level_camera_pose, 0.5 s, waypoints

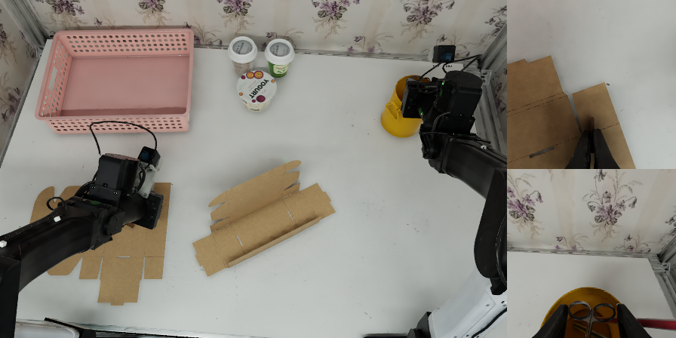R 356 706 550, 8 41 91, 100 -5 -6, 44. L -212 824 330, 19 86 47, 94 -3 -33, 1. Camera 842, 0 90 44, 100 0 0
R589676388508541591600495494044 L447706333519586547594497467001

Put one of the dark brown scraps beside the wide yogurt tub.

R589676388509540591600495493039 L447701337518582554595500468000
